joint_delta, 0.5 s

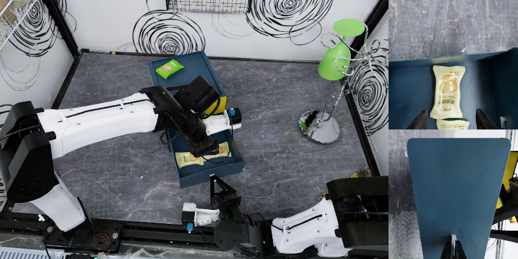R joints 93 87 12 48 69 -66, 142 -45 118, 91 38 -16, 14 8 99, 4. L joints -51 96 74 -41 11 20, 235 -32 154, 14 -48 -87, -96 -29 1, 53. Camera -117 -7 763, 54 4 -84, 7 -100 0

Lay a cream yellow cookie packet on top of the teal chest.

R500500500500500500496 L506573479590515539501
